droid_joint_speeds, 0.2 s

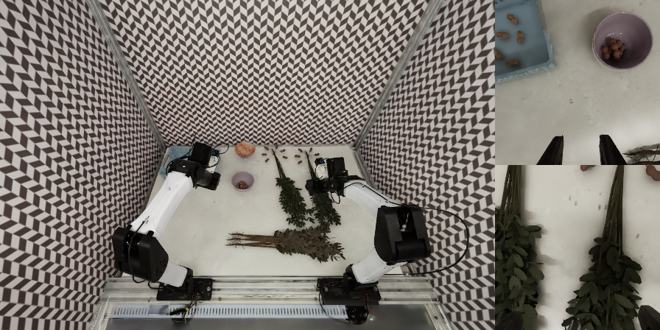R joints 6 93 60 -22 -6 -7, 403 -247 96, 53 15 -83, 25 -97 -1, 94. L joints -16 86 81 -57 -1 3, 351 215 205, 44 -11 -89, -31 -95 -4, 31. Camera -115 55 888, 63 2 -78, 0 -100 -2

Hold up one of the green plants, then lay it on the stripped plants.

[-0.04, 0.10, 0.06, 0.08, 0.06, 0.10, 0.00, 0.00, 0.00, 0.00, 0.00, 0.00, 0.00, 0.67]
